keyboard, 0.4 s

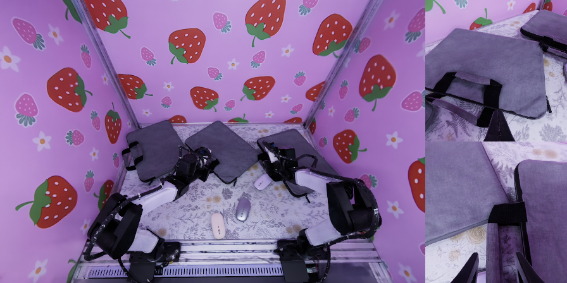R 282 798 514, -22 71 67, 95 -2 33, 41. L -30 735 468, 50 49 72, 82 -1 -57, 0. Camera 879, -1 77 64, 100 1 0

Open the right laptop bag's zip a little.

R> d21 r24 s20 L> d27 f4 w6 i1 e1
